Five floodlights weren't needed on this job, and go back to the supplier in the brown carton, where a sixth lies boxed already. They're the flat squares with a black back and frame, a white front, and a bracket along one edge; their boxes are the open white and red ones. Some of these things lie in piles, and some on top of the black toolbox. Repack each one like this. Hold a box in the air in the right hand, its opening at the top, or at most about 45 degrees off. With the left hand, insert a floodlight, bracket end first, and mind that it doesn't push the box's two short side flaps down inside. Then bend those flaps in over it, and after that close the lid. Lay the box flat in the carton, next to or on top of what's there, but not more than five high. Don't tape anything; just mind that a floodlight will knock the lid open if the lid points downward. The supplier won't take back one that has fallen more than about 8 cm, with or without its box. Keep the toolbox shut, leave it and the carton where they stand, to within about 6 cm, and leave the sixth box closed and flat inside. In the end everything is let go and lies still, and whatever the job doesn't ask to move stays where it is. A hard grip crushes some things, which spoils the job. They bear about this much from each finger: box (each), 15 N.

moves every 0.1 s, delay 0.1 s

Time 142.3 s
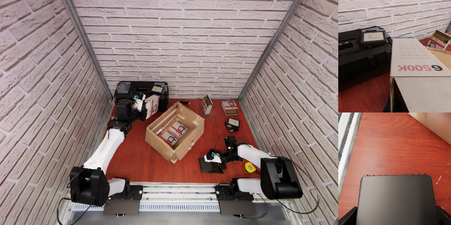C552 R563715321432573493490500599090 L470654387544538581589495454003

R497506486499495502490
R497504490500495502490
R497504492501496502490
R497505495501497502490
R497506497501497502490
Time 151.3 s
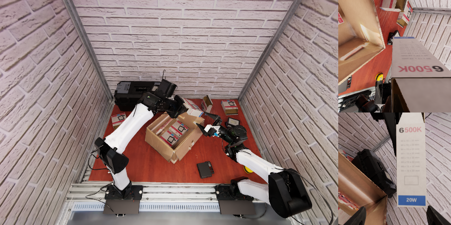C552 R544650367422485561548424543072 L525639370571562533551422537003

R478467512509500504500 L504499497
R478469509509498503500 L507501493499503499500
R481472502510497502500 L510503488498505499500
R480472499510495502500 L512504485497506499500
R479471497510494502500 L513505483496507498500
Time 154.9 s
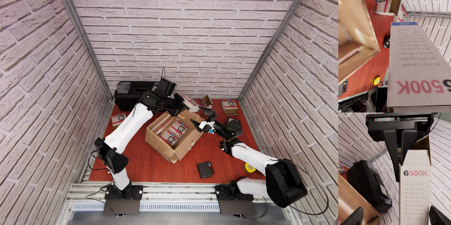C552 R537641366418476552546419537079 L528639367574561529551422536003

R519510505495507502500 L493498508502496501500
R521514505493508502500 L488491522507491500500
R521516505493508502500 L488490524507491500500
R520515505493507502500 L491490520507492500500
R518514507493507501500 L496490514507494500500
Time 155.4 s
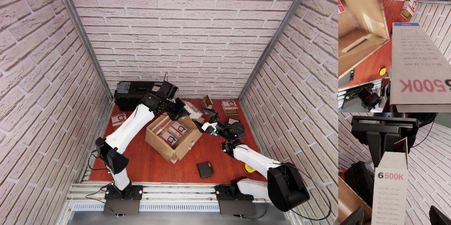C552 R539640364418475551547419535079 L526641366573563526552424538003

R515513508493507501500 L499490509506496499500
R514514509492507501500 L500491505504498499500
R513515509492507501500 L501493502
R513515510492508501500 L501495499
R514515510492508501500 L501498498
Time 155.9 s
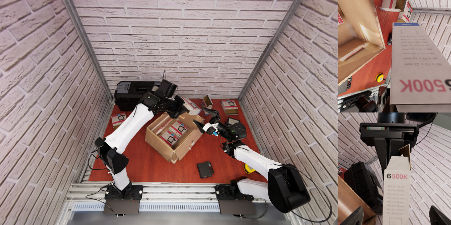C552 R540640363418475551547419535079 L526638369572561533551421536003

R512513510492507501500 L500501498
R509510510494506501500 L500501498
R505506507496504501500
R502503503498502501500
R501502502
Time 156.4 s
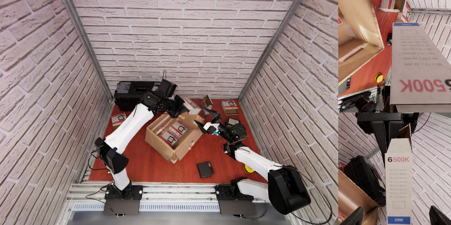C552 R543643365421477558550422537079 L526638369572561533551421535003

hold
hold
hold
hold
hold
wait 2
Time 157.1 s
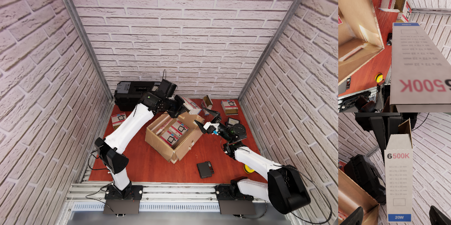C552 R543644366422478558550422538079 L526638369572561533550421536003

R500498499
R500499498
hold
hold
R499499499
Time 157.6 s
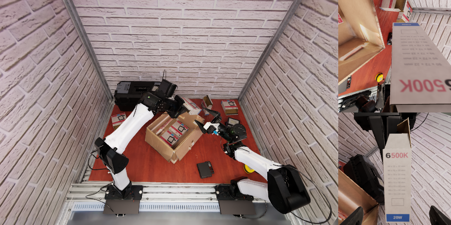C552 R543644366422477558550422537079 L526639369572561532551422536003

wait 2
R496498502501499500500
R493497506502498501500
R490496509503497501500
R488492510504496502500
R487486508506496503500
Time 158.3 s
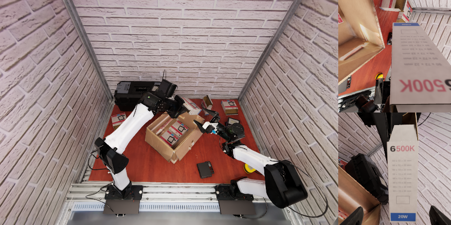C552 R542647369421478557549422539079 L526639369572561532551422536003

R486483507507495503500
R486484507506495503500
R486485507506495503500
R486487507506495503500
R485488507506495503500
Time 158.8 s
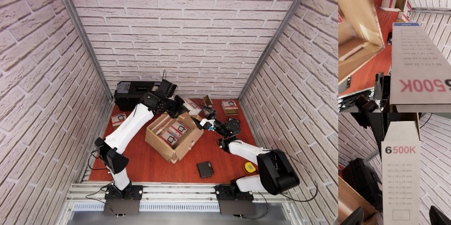C552 R538644373419474552550422537079 L526639369572561532551422536003

R486488507505495503500
R488488505505496503500
R489488504504496502500
R490490504504497502500
R489491505503497502500
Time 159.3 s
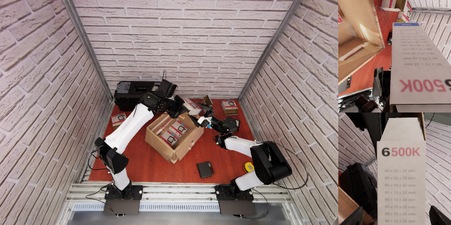C552 R535643375418470548550421536079 L526639369572561532551422536003

R489493505503496502500
R490493504502497502500
R493493502502498501500
R494493500
R495494500
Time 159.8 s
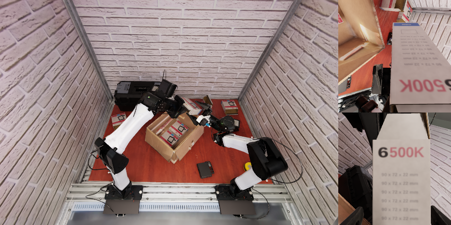C552 R533642377417468546550421536079 L526639369572561532551422536003

R495494500
R496494500501499501469
R496496501501499501469
R498499501500500500484
hold
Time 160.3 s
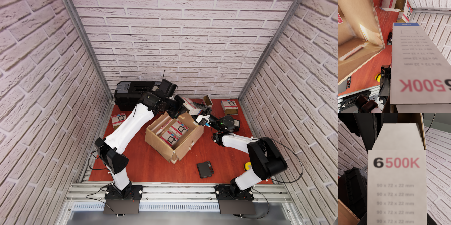C552 R532641377417467544550421535049 L526639369572561532551422536003

hold
hold
hold
hold
hold
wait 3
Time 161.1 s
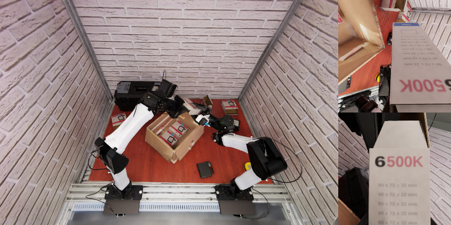C552 R531641377417468545550421536049 L526639369572561532551422536003

hold
hold
hold
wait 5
L500500500500500500540
L500500500500500500540
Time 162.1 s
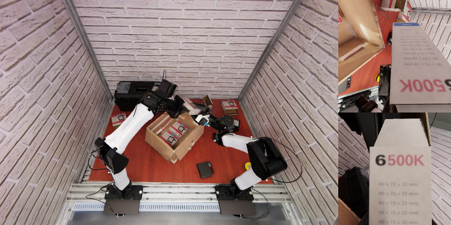C552 R531641377417468545550421536049 L526639369572561532551422536019

L500500500500500500526
L500500500500500500505
hold
hold
hold
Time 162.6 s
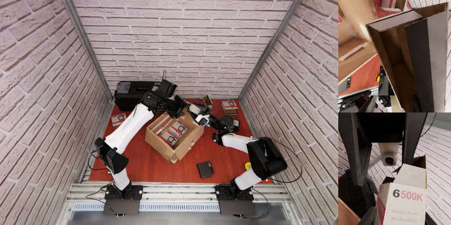C552 R531641377417468545550421536049 L526639369572562532551422536045

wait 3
L490492496
L481485492
L473477487
L468471485
L467470483
L468475482
R500499499500499500486 L468480482499502502500
